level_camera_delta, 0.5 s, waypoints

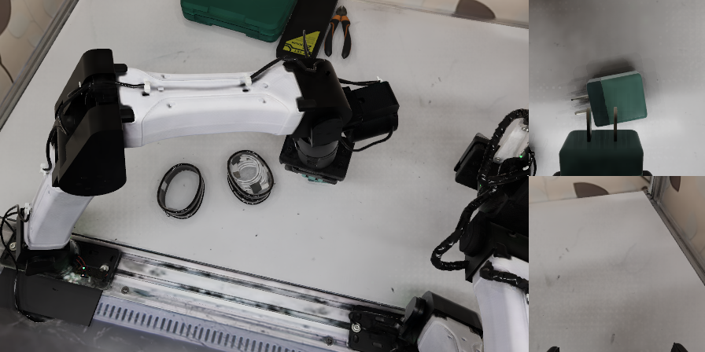R 366 552 310, 39 42 82, 90 0 -43, 59. L 84 613 306, 9 98 18, 95 -3 -32, 38. Camera 698, 0 90 43, 100 0 0

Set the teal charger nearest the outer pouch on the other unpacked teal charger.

R500500500500500500501 L511502493501499503489
